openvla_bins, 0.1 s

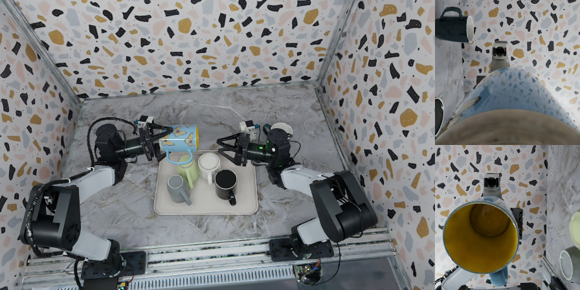R 12 5 861, -97 -16 19, 7 55 83, 54. L -148 -20 852, 96 -23 14, -2 -58 -81, 84. Camera 943, -2 -54 -84

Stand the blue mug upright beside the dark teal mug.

128 127 127 129 128 129 146 128 128 128 127 128 128 115
